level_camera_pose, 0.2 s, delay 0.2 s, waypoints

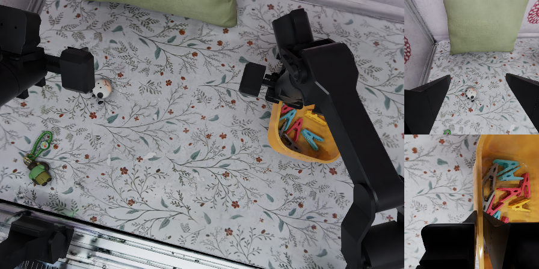R 174 641 242, 3 98 20, 96 2 -27, 3. L -240 487 272, 19 67 72, 97 -1 -24, 85. Camera 760, 1 97 24, 100 -1 0
R543660311503598520596502473003 L440622318519567572597499476085

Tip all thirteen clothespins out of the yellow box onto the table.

R573653323513595530524526407000 L440622318519566572597499476085
